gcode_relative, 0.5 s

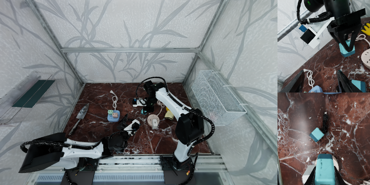R 302 -103 161, -7 32 -95, 99 -5 -9, 26. L 224 -8 209, 96 -29 -5, -26 -77 -59, 58. Camera -48 -58 797, 64 0 -77, 0 -100 0

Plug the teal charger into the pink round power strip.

T1 G91 G1 X13.9 Y-38.8 Z-21.5 A-9.4 B-3.2 C3.6 S0.0
T2 G91 G1 X-18.1 Y0.5 Z-9.7 A0.3 B-0.4 C0.0 S59.3
